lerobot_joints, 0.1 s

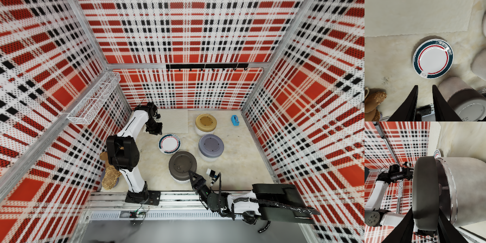R joints 92 95 17 68 49 98, 119 34 126, 74 66 -13, -11 -7 -99, 36. L joints -1 106 94 -74 11 -1, 361 267 148, 6 -20 -98, -1 -98 20, 29. Camera -49 62 796, 64 6 -77, 8 -100 -1
{"right_j1.pos": 91.8, "right_j2.pos": 95.4, "right_j3.pos": 16.8, "right_j4.pos": 68.0, "right_j5.pos": 48.9, "right_j6.pos": 98.4, "right_grip.pos": 39, "left_j1.pos": -0.8, "left_j2.pos": 106.1, "left_j3.pos": 94.2, "left_j4.pos": -74.4, "left_j5.pos": 11.4, "left_j6.pos": -0.7, "left_grip.pos": 31}

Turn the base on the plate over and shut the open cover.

{"right_j1.pos": 92.5, "right_j2.pos": 95.4, "right_j3.pos": 16.7, "right_j4.pos": 68.5, "right_j5.pos": 49.4, "right_j6.pos": 98.0, "right_grip.pos": 0, "left_j1.pos": -0.8, "left_j2.pos": 106.1, "left_j3.pos": 94.2, "left_j4.pos": -74.4, "left_j5.pos": 11.4, "left_j6.pos": -0.7, "left_grip.pos": 32}
